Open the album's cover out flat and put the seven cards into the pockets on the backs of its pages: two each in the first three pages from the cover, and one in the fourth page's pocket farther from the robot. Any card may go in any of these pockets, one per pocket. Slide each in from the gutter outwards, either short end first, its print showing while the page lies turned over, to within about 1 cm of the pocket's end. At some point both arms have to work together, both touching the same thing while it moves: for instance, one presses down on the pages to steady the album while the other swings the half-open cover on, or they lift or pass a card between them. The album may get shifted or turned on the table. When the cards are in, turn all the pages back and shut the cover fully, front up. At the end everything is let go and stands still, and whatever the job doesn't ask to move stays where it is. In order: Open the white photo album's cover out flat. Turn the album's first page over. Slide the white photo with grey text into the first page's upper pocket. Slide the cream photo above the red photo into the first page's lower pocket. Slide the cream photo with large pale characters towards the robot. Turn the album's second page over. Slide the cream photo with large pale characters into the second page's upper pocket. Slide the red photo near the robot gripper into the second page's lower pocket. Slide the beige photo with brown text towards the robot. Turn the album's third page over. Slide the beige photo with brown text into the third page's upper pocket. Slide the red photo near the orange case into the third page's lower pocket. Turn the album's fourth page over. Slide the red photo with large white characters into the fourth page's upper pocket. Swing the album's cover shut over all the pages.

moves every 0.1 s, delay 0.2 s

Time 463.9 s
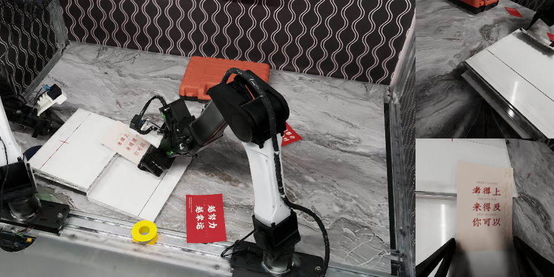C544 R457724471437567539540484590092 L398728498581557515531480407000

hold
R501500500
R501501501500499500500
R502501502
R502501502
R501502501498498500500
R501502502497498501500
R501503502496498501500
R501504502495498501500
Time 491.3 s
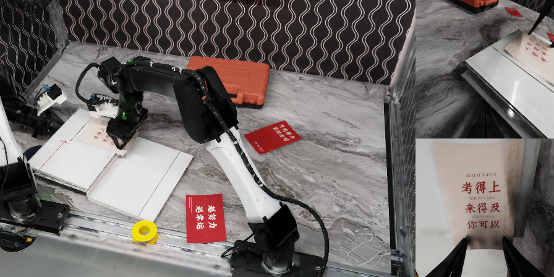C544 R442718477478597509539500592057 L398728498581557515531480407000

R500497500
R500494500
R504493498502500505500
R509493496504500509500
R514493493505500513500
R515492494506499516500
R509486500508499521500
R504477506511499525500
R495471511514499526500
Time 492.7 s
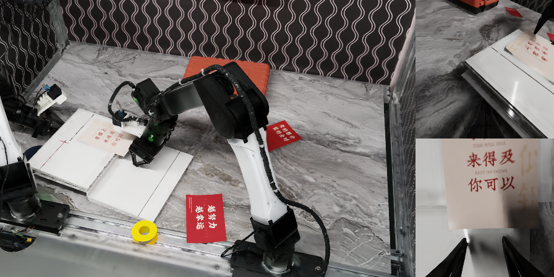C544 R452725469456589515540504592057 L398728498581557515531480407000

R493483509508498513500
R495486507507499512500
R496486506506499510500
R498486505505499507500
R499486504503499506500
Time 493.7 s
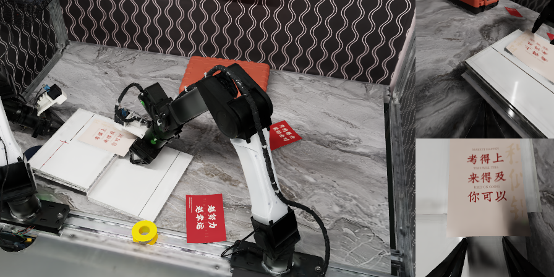C544 R450725471445581521539502592057 L398728498581557515531480407000

R497487502503499503500
R497490502503499502500
R498495502
R499499501
hold
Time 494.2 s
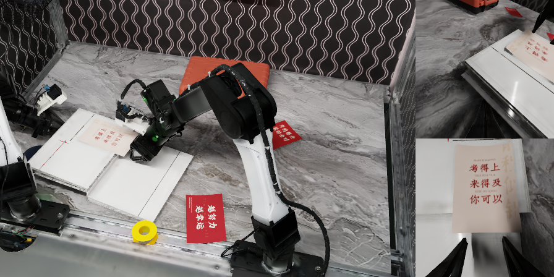C544 R450722472443579522538502592057 L398728498581557515531480407000

hold
R497501502
R494501503
R494501504
R492502506
R490502507
R490503506
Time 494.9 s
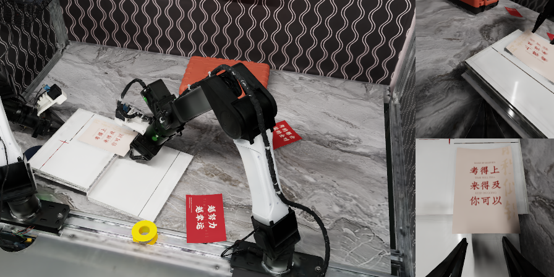C544 R450721472443579523538501593057 L398728498581557515531480407000

R490507505498501498500
R490510504497501497500
R489511504497501496500
R490511503496501495500
R491511502496502495500
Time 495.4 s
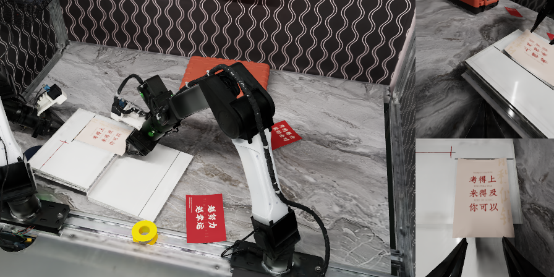C544 R446719475441577524537500593057 L398728498581557515531480407000

R492512502496502494500
R496514501496502494500
R498515500496502495500
R500516499496502495500
R501515499496502496500
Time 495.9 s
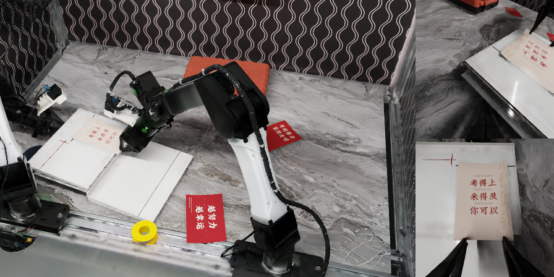C544 R443718476442578523536500593057 L398728498581557515531480407000

R501515499497502496500
R500515499497502496500
R500500500500500500500
R500500500
R500496500
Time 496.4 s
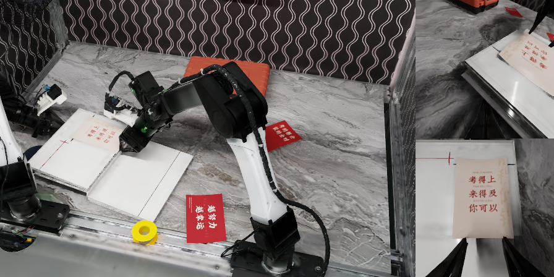C544 R443720476444580522537500593057 L398728498581557515531480407000

R500496501
R500495501
R500492501500500499500
R500488501499501497500
R500485501498501494500
R499484501497501491500
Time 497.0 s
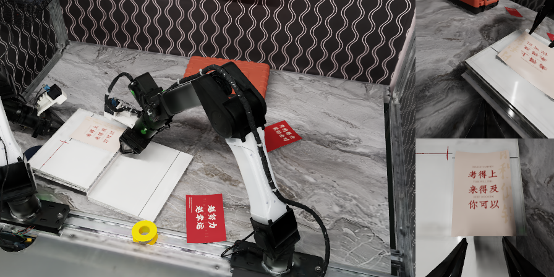C544 R443719476445581521537501593057 L398728498581557515531480407000

R500491499494501485500
R503499497491501480500
R506504495488502476500
R510507492487502473500
R513508490487502473500
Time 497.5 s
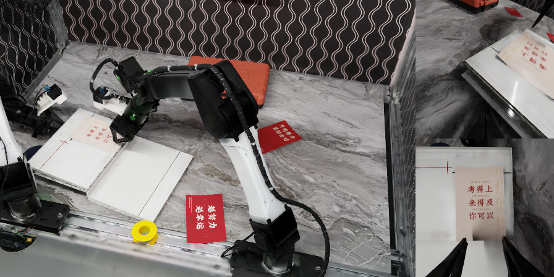C544 R438713479457588519538499593057 L398728498581557515531480407000

R516509487487501473500
R519509486489501479500
R520508486492501485500
R520506486494501490500
R514501492496501494500
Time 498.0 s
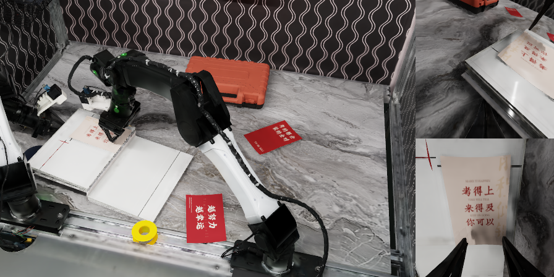C544 R438715479479597509538499592057 L398728498581557515531480407000

R508500496498501497500
R505499497
R503498499
R502498500
R501498500
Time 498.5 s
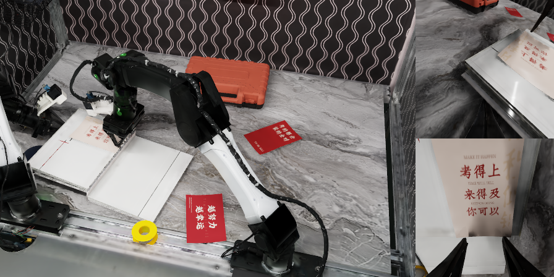C544 R441716477484598506539501592057 L398728498581557515531480407000

R500498501
R500498501
R500498501
R500498501
hold
R500498501
R500498501
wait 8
R501500500
R501501499
R502503499
R501501499
R500499500
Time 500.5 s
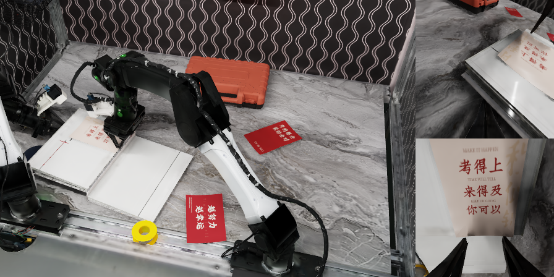C544 R442717476485599505539501592057 L398728498581557515531480407000

R499497501
R499498501
R499499501
R499501501
R499502501
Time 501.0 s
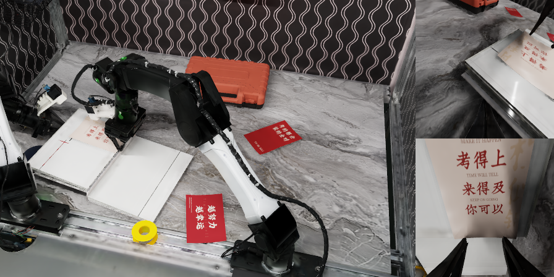C544 R442718476485599505539501592057 L398728498581557515531480407000

hold
R500500500
hold
hold
hold
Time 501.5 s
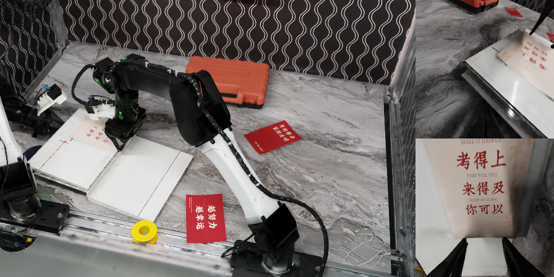C544 R442718476484599506539501592057 L398728498581557515531480407000

hold
R498500501
R496500501
R495500502
R493502504
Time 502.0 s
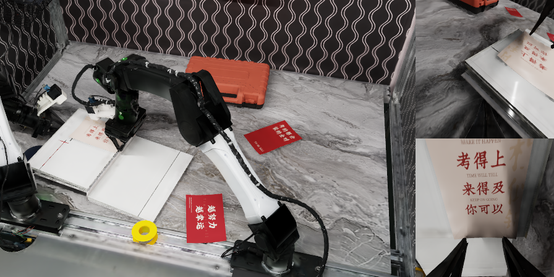C544 R442718476484599506539501592057 L398728498581557515531480407000

R492505504
R493511503
R494519500497500497500
R495523499496500496500
R495522498496500497500
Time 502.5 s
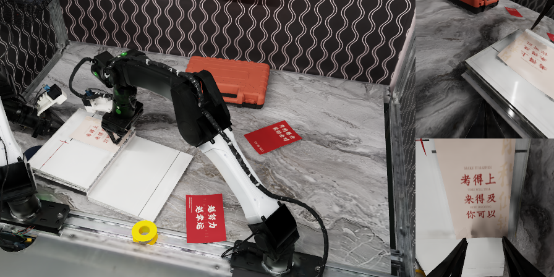C544 R439715479480598510539499592057 L398728498581557515531480407000

R494520498496500497500
R493518498497500497500
R492518499497499498500
R495518496497499497500
R498519494497499497500
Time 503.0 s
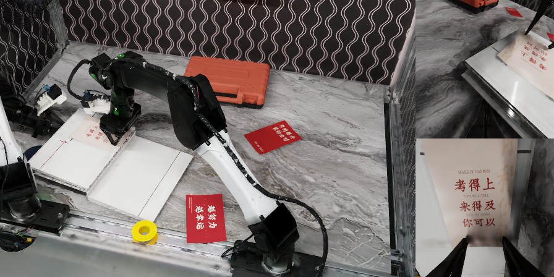C544 R437717480481598509540499592056 L398728498581557515531480407000

R498519494497499497500
R498520494497499497500
R500500500500500500500
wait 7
R501499499
R502497498
R504497496
R506497495
R507497494499500499500
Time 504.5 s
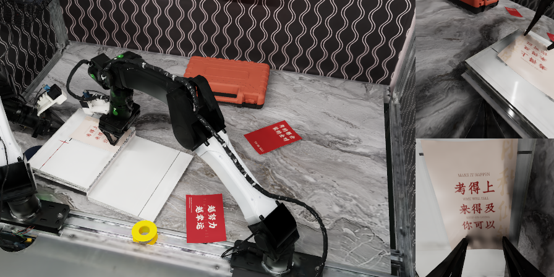C544 R437717480481598509540499592056 L398728498581557515531480407000

R507497494
R506497495499500499500
R507497494
R507497494499499500500
R508496493498499499500
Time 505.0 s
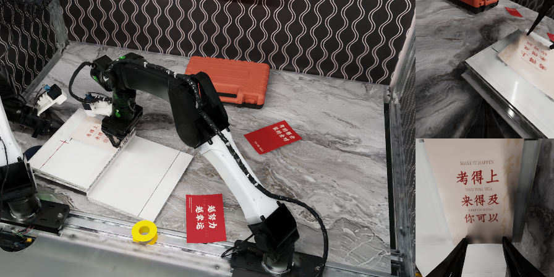C544 R439718478482598508540500592056 L398728498581557515531480407000

R505496496
R502495498
R501495499
R501495499
R501495499
R501495499
R501495499
R500495499
R499495499
